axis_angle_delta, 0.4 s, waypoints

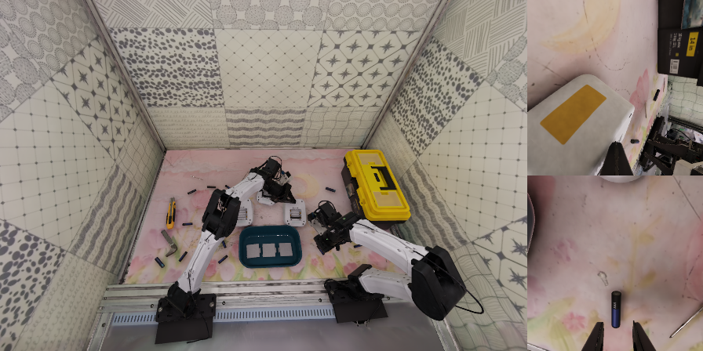R 166 -219 51, 10 5 -99, 43 -90 0, 26. L 368 -134 65, -27 -77 -58, -27 -52 81, 0. Camera -110 63 902, 60 -7 -80, -9 -100 2

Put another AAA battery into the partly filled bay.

right position: -0.2 0.1 -3.7; rotation: 0.27 0.19 -0.94 1.4; gripper: 2.6
left position: 0.1 0.5 -1.0; rotation: 0.85 0.32 0.42 2.4
